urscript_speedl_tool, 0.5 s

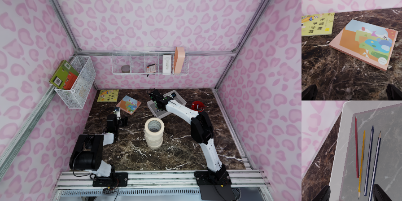R 90 762 604, 19 69 70, 55 52 -65, 56. L -236 805 501, 0 46 89, 100 6 -3, 92. Camera 879, 0 78 63, 100 1 0

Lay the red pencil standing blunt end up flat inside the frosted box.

speedl(in_tool([0.017, 0.013, -0.037, 0.01, 0.00, 0.00]), a=5) # right
rq_move(89) # right
speedl(in_tool([0.000, 0.000, 0.000, 0.00, 0.00, 0.00]), a=5) # left
rq_move(0) # left
